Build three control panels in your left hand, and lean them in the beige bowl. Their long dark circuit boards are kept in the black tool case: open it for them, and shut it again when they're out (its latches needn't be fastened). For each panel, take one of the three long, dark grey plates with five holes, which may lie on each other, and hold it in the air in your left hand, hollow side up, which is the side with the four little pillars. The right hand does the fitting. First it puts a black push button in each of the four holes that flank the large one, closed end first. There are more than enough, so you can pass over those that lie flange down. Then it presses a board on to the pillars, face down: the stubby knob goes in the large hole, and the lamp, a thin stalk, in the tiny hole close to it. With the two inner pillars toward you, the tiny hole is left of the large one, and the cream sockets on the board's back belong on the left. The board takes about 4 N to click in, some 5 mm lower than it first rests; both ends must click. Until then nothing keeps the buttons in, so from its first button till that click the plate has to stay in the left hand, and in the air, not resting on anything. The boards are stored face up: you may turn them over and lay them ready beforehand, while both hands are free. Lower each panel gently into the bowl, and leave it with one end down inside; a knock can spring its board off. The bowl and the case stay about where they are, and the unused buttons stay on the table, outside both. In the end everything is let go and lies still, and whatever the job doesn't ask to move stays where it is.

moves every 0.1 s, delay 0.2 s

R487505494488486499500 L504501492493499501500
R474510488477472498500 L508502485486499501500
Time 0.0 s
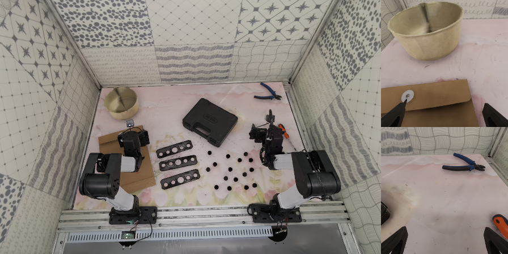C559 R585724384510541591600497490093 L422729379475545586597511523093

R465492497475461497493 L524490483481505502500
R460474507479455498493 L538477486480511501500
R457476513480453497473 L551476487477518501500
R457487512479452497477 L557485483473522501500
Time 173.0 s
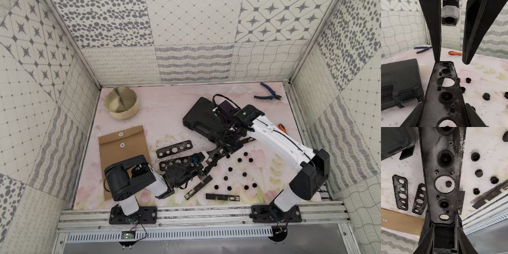C559 R528700338476597492556507418028 L519712337583508556556504417049

R542538463500496502508
R534546471504496504508
R528553477506496506500
R525556482508496507500
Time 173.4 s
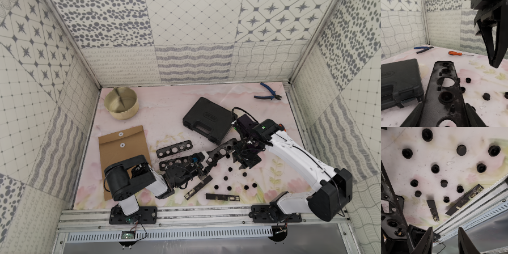C559 R545708323478596486557502418033 L519712337583508556556504417049

R521555486508497506500
R517553488507497505500
R510542492503498503500
R505534494500499501500
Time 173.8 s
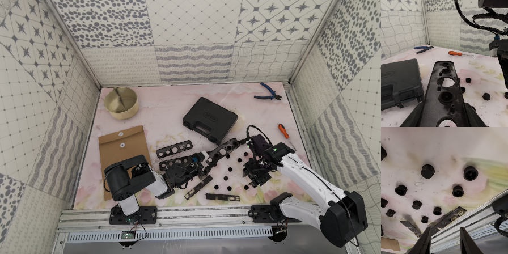C559 R556726314474596489556506418035 L519712337583508556556504417049

R500519499
R499512501
R499507501
R499507500
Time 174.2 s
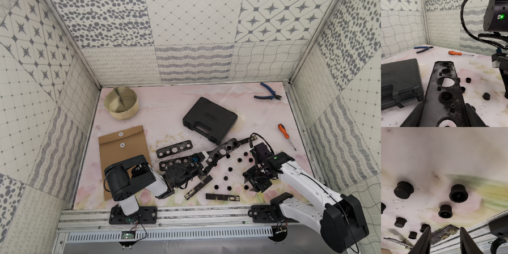C559 R559734311473596490556507418035 L519713337583508556556504417049

R500507498
R500507498
R500506498
R500504499
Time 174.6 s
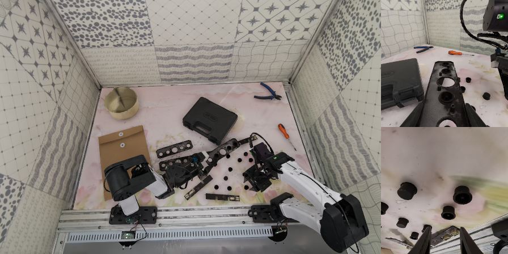C559 R558735311473596490557507418035 L519713337583509556556504417049

hold
hold
hold
hold
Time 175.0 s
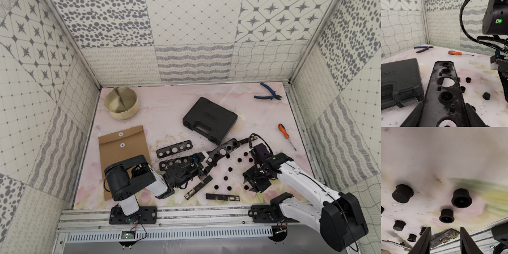C559 R558736311473596489557507418035 L519713337583509556556504417049

R500504502498500499500
R500509504496500498500
R500513504494500497500
R500514503492500497500
R499509503496500498500
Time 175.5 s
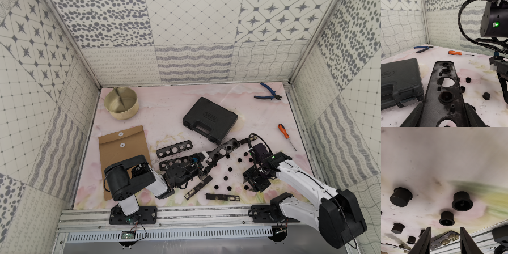C559 R558739312475596485557502418035 L519713337583509556556504417049

R499502503
R498499503
R499498502
R499499502
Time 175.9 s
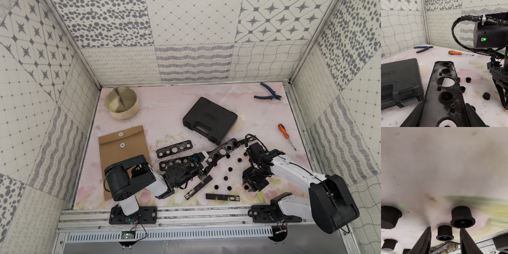C559 R559742311477595480557497418035 L519713337583509556556504417049

hold
hold
hold
R500499500499500500495
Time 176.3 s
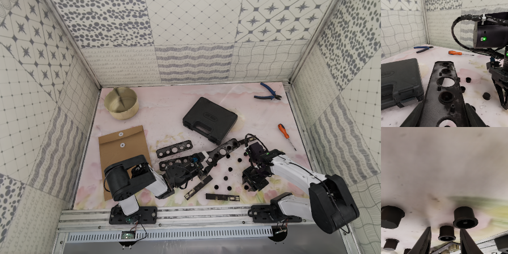C559 R558742312477595481557498418035 L519713337583509556556504417049

R500499500499500500495
R500499500499500500492
R500499500499500500492
R500499500499500500492
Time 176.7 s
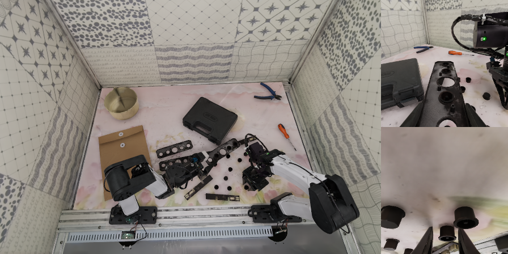C559 R558742312477595481557498418030 L519713337583509556556504417049

R500499500500500500492
R500499500500500500492
R500499501500500500492
R500499501500500500495
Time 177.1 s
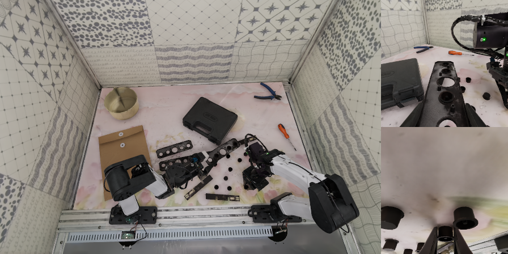C559 R558742312477595481557497418020 L519713337583509556556504417049

R500499501500500500495
R500499501500500500506
hold
R501493497503500501500
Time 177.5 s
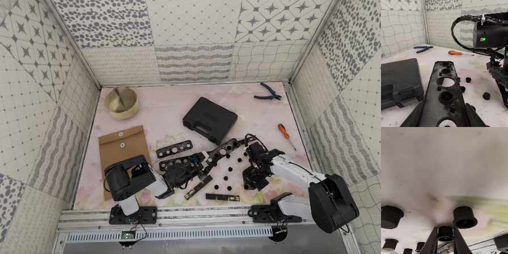C559 R558742312477595480557497418020 L519713337583509556556504417049

R502485494506500502500
R503474495513502505500
R504468496517504506500
R493461503513506503500
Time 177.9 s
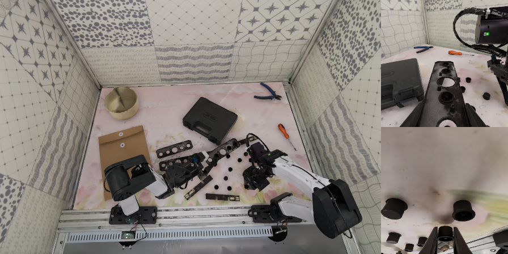C559 R558739312475596485557503418020 L519713337583509556556504417049

R483457509508507500500
R469455517499506494500
R462456523494507491500
R459459525490507488500
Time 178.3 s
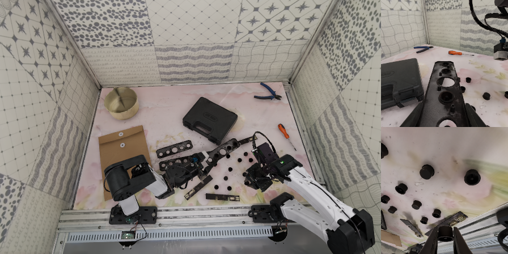C559 R554724313468595500556519419020 L519713337583509556556504417049

R460460525489506487500
R459463527493505490500
R459466528495504492500
R461480529498503495500
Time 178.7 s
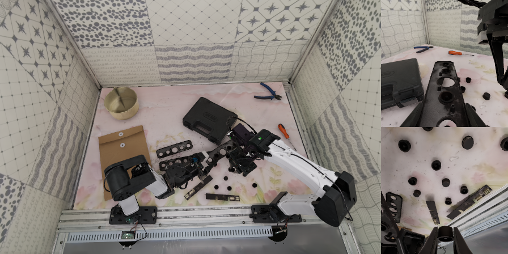C559 R538710324477597492557506418020 L519713337583509556556504417049

R462492531500503497500
R471506521501502498500
R477514513502502499500
R487516503502501498500
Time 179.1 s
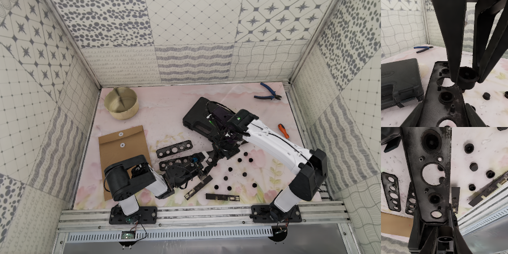C559 R523702334479597490556503417020 L519713337583509556556504417049

R492514499501501498500
R497512499
R499511499501502497500
R500510500
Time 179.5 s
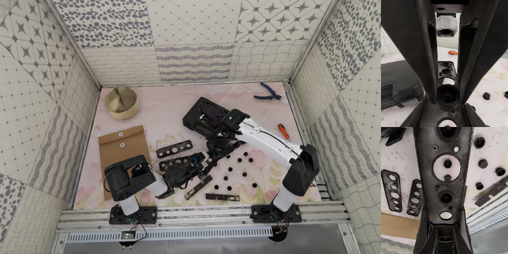C559 R519705335479597489556503417020 L519713337583509556556504417049

R500509501
R500508501
R500508501
R500507500
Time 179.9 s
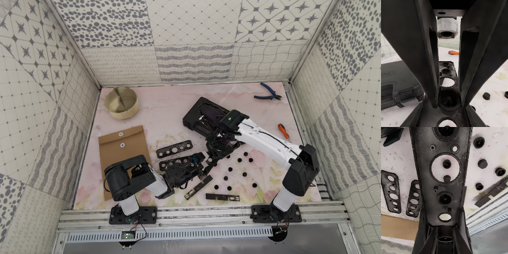C559 R519706335480597489556502417020 L519713337583509556556504417049

R500505500
R500502501
hold
hold
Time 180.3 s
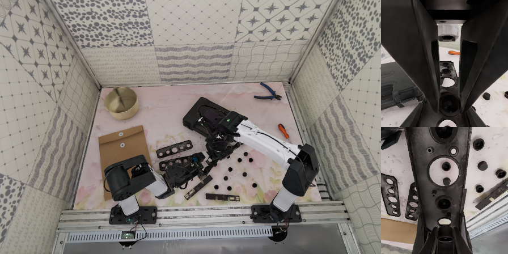C559 R519707335482598490555502417020 L519713337583509556556504417049

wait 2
R498504499497499500500
R496508498495499500500
R495509498495499500500
R494507498496500501500
R495502498497500502500
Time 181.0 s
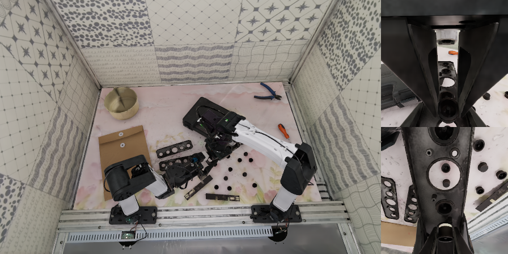C559 R519710335483598489555500417020 L519713337583509556556504417049

R496500498498500502500
R496500498498499502500 L500498500
R496500498498499502500 L500497500
R496500498498499502500 L500498500
R496500498498500502500 L500498500
R495500497497500503500 L500497500
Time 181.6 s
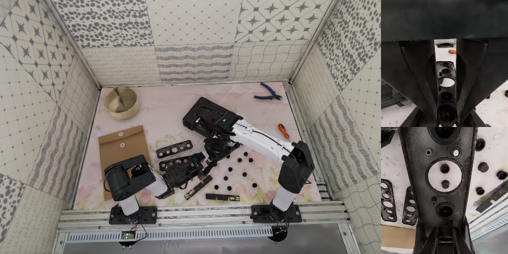C559 R518711335484598487555498417020 L519713337583510556556504417049

R494499497497499504500 L500497500
R494499497497499503500 L500497500
R495499498498500503500 L500497500
R497498499
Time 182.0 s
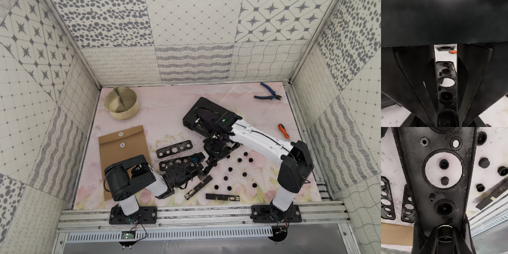C559 R517711334482597484555497417020 L519713337582509556556504417049

R497498499
R498498499
R499499499499500501500
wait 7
R500499500
R501499501
R501499501500500501514
R501499501501499500508
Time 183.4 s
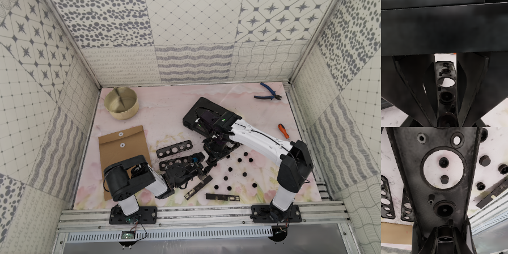C559 R517711334481597483555496417020 L519713337582509556556504417049

hold
R503500502
R504500501
R504500501
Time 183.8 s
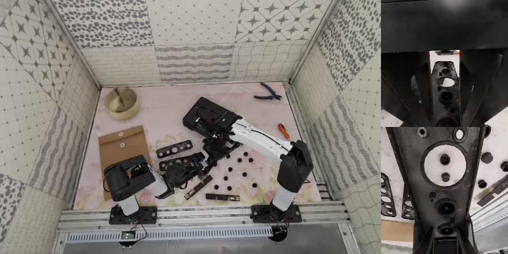C559 R516711334479596482555497416028 L519713337582509556556504417049

R504500501
R503500500
R503500500
R504484499505500503500
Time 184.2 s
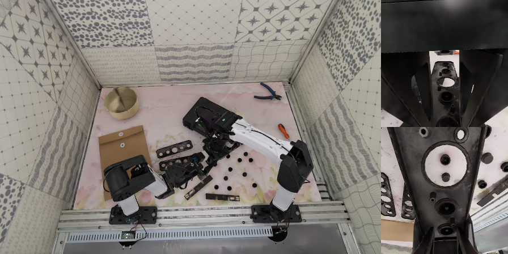C559 R516711334479596482555497417028 L519713337582509556556504417049

R506467498509501508500
R508455495511500511500
R510450492512499512500 L500504500
R514463496507498507500 L497506505499499502490
R516477502502497502500 L494506509499498502490
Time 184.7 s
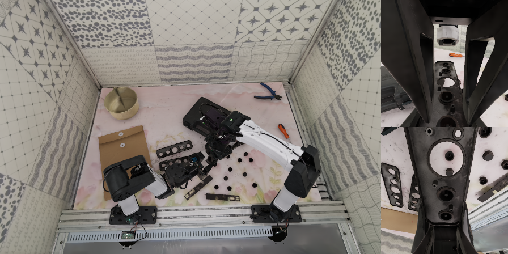C559 R517703333472596490556507417028 L519711337582507556556504417049

R526486516499498497500 L490506516499495502490
R535489527499499495500 L485506523499493502490
R546497536498500492500 L485506521499493502490
R553504539497501489500 L487505517499494502490
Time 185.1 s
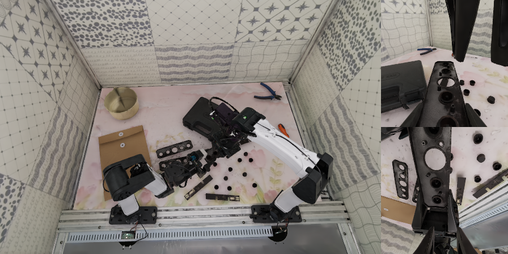C559 R523694335471595493557511418028 L517711340581507559559503419049

R556508544497502488500 L494505508499497502490
R556509549499503488500 L497505504
R551517553503505489500 L498505502
R546525555507507490500 L499505502
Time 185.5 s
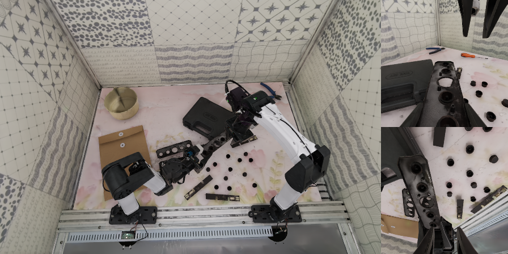C559 R539695350480598492552504415028 L514711345577507563563503423049

R535539548510508492507 L498505502
R526549545513509493507 L499505501
R520560535512509494511 L499505501
R517561532513509494507 L500505500
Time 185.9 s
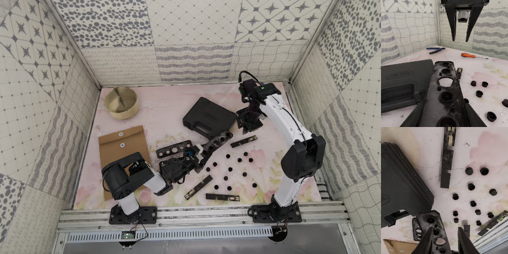C559 R554704364489599497545502411032 L513711345577507564563503423049

R513557525511508496500 L499505500
R513553519509508497500 L500505500
R509541511505506498500 L500504500
R506532504501504498500 L500503500
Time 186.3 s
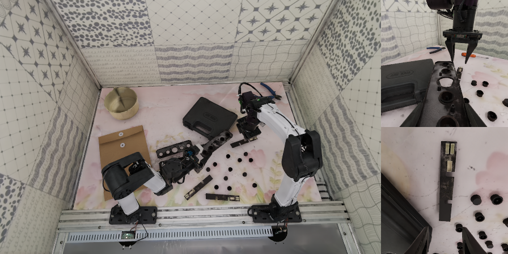C559 R559724367496600501541502409041 L513712345577507564564504423049

R503518504501503499500 L500502500
R503510505502503500500
R503506504502503500500
R503505503501503500500
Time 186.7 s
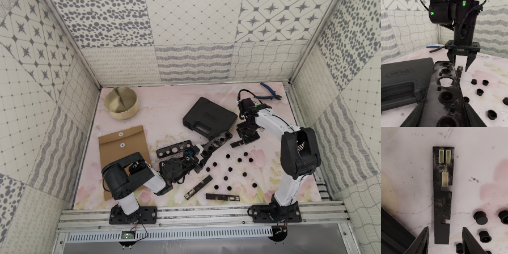C559 R560733367498600501540502408041 L513712345577508564563504423049

R503504503501503500500
R503504502501503500500
R503504502
R502502501
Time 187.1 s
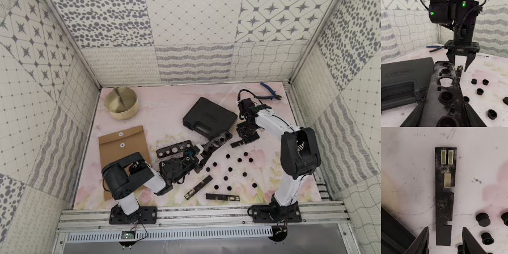C559 R561733367498600502539503408041 L513712345577508564563504423049

hold
hold
hold
hold
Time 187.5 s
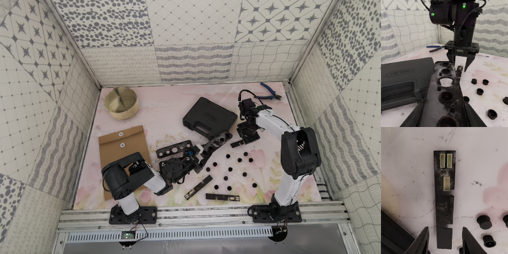C559 R561734367498600502537503407041 L513712345577508564563504423049

hold
R503509503497500499500
R505518506495499498500
R505516506496499499500
R502505508
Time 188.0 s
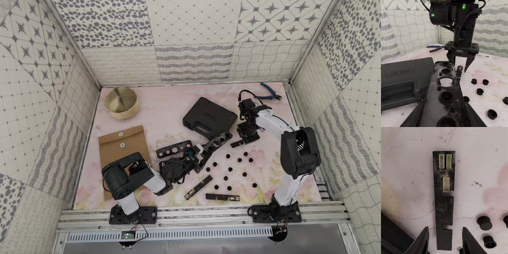C559 R562735367498600501537501407041 L513712345577508564563504423049

R498494509503498501500
R497491509504498501500
R497497509502498501500
R497502508
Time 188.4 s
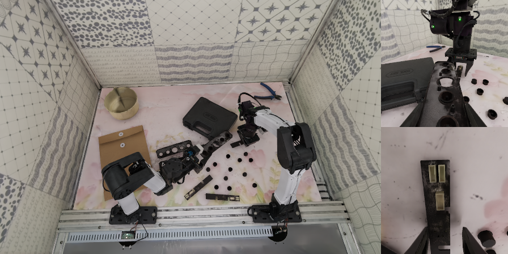C559 R563740367500600496536496407041 L513712345577508564563504423049

R497502507
R498503504
R498501502
R498500502
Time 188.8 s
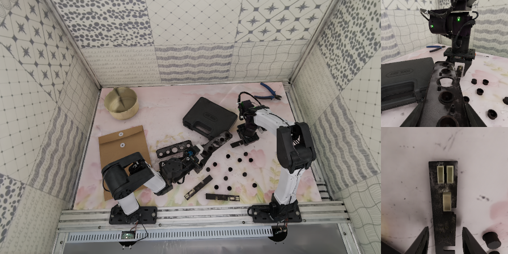C559 R563740369499600498536498407041 L513712345577508564563504423049

R499500502
R499500501
R499500501
R498500502
R499500502
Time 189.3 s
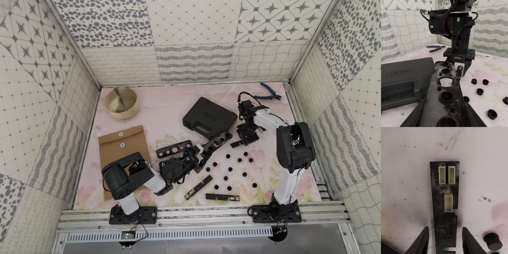C559 R563741369499600498537498407041 L513712345577508564563504423049

R499499502
R499499501
hold
hold
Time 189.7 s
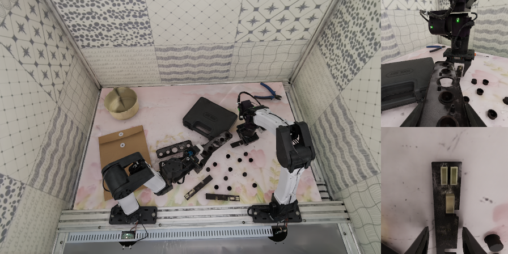C559 R563741369499600498537498407041 L513712345577508564563504423049

hold
R499500500499500500500
R499501500
R499502499
R500503497
R500503497498500499468
R500503497498500499468
R500502497499500500483
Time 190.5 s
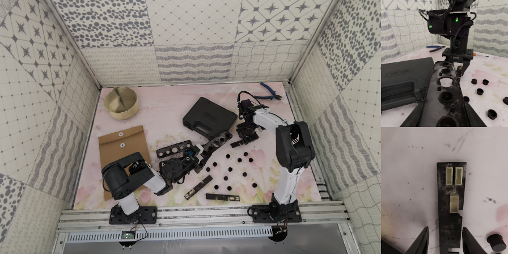C559 R562741370499600498537498407033 L513712345577508564563504423049

R501502496499500500485
R501502496499500500485
R500502496499500500485
R500502496
R501502497
R501491494500500500490
R502480492502500500490
R501462485504499501490
R502445480506499502490
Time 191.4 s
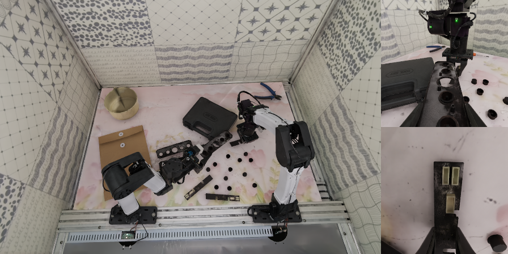C559 R563741370499600498537498407024 L513712345577508564563504423049

R499437465504496501490
R496440448499493500490
R493448434494491499490
R494453429492490498490
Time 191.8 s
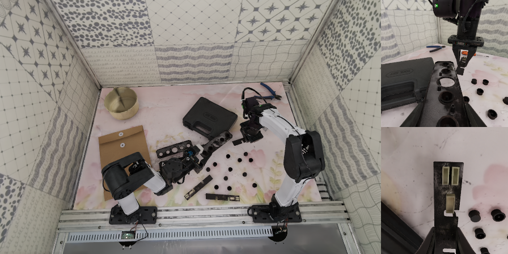C559 R563726364498600503539504408024 L513712345577508564563504423049

R493454432493492498490 L503500496500502500490
R491453436494493499490 L506500492500503499490
R480461453497496500490 L511500484500506500490
R469466470500499501490 L516500477500508499490
